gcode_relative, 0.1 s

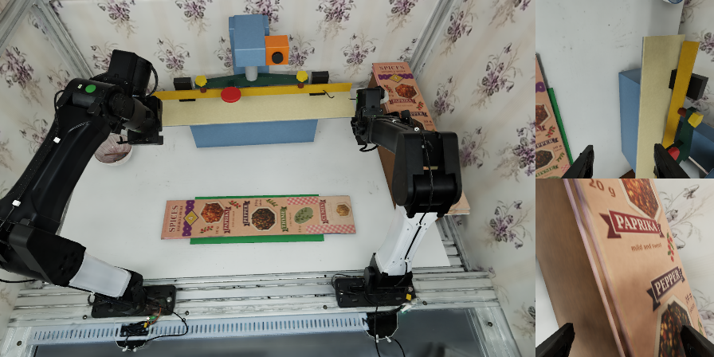R 449 -433 128, 42 -75 -51, -31 -65 69, 89. L 348 220 275, 50 -1 -86, 86 0 50, 49. Camera -145 -25 840, 52 -2 -86, -4 -100 0

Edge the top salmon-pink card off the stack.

T1 G91 G1 X-1.1 Y4.4 Z-0.6 A0.0 B0.2 C-0.3 S89.6
T2 G91 G1 X0.0 Y0.0 Z0.0 A0.0 B0.0 C0.0 S49.3
